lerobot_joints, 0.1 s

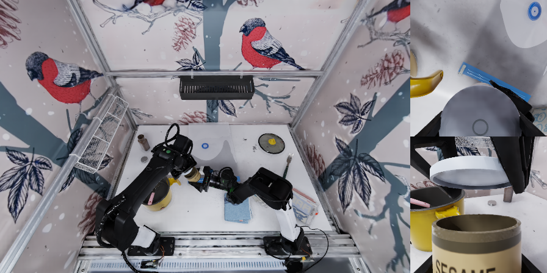R joints 48 123 48 73 -25 -1, 288 123 112, 28 96 -2, 96 -28 -1, 70. L joints -26 84 77 -61 0 -61, 296 156 182, 32 -15 -94, 52 -80 30, 74. Camera -98 64 897, 64 0 -77, -1 -100 0
{"right_j1.pos": 48.0, "right_j2.pos": 123.1, "right_j3.pos": 48.1, "right_j4.pos": 73.5, "right_j5.pos": -25.1, "right_j6.pos": -1.2, "right_grip.pos": 77, "left_j1.pos": -26.2, "left_j2.pos": 84.2, "left_j3.pos": 76.6, "left_j4.pos": -61.1, "left_j5.pos": 0.0, "left_j6.pos": -60.6, "left_grip.pos": 81}

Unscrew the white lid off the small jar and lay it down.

{"right_j1.pos": 48.0, "right_j2.pos": 123.1, "right_j3.pos": 48.1, "right_j4.pos": 73.5, "right_j5.pos": -25.1, "right_j6.pos": -1.2, "right_grip.pos": 31, "left_j1.pos": -20.0, "left_j2.pos": 90.0, "left_j3.pos": 79.9, "left_j4.pos": -55.8, "left_j5.pos": 0.5, "left_j6.pos": -42.8, "left_grip.pos": 36}
